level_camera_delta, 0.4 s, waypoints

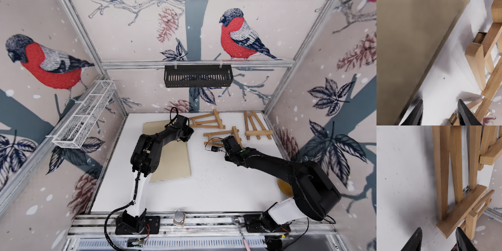R 252 726 410, 18 76 63, 18 -65 74, 44. L 12 767 559, 45 77 44, 53 -63 57, 44. Camera 797, -1 77 64, 100 1 0

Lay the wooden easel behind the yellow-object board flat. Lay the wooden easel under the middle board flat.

R504401511516499507501 L436376469515494499499
